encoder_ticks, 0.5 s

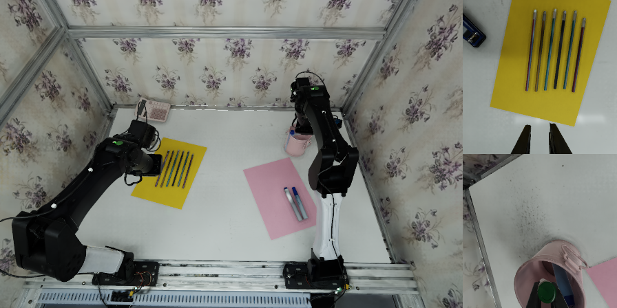R joints 5 134 134 -78 23 111, 495 -324 148, 24 -37 -90, -90 25 -34, 8. L joints -15 81 67 -56 -4 -13, 304 238 154, 36 0 -93, 0 -100 0, 15. Camera -118 -30 868, 57 0 -82, 1 -100 1
2102,3576,3573,1158,2315,3311,8,1882,2968,2815,1409,2000,1896,15

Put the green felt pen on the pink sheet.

2014,3495,3620,1114,2224,3002,4,1882,2968,2815,1409,2000,1896,16
